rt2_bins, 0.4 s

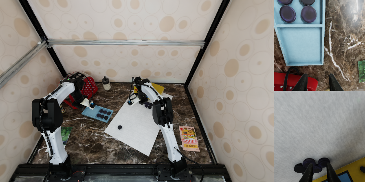R 474 -125 56, 12 -2 -99, 88 47 10, 25. L 393 304 95, -2 0 -100, -95 32 2, 36. Camera -115 -70 845, 67 -2 -74, -1 -100 2

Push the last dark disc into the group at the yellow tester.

0 43 185 127 127 141 183 185 128 128 128 128 128 128 157
